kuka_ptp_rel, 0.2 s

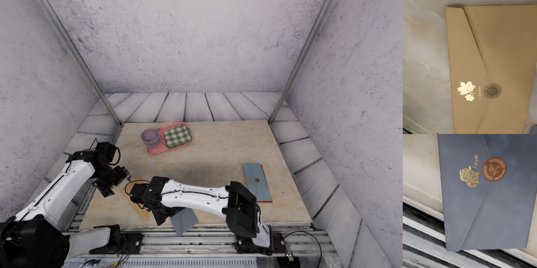R joints 77 117 103 -78 1 43, 100 66 126, 2 -4 -100, 53 -85 5, 72. L joints 4 75 59 -73 2 -45, 206 317 138, 2 -2 -100, 76 -65 3, 72. Camera -61 -59 802, 66 0 -75, 0 -100 -1

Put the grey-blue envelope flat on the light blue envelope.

R: PTP_REL {A1 -0.17, A2 0.95, A3 -3.89, A4 4.95, A5 -0.08, A6 -0.02}
R: GRIP(76.9)
L: PTP_REL {A1 0.09, A2 0.60, A3 -4.21, A4 4.66, A5 0.03, A6 0.06}
L: GRIP(72.8)
